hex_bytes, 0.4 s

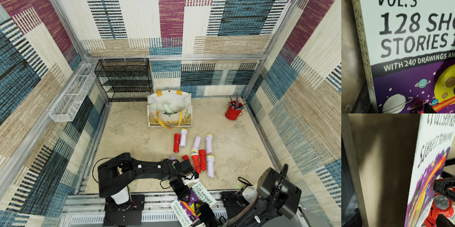R 129 838 71, -33 76 56, -45 -65 61, 80. L 60 849 133, 37 81 -45, 40 -58 -71, 56. Camera 880, -1 78 63, 100 2 0

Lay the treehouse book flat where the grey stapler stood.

8069696B57DA80C7FC20E8178B16E88377F47C766F
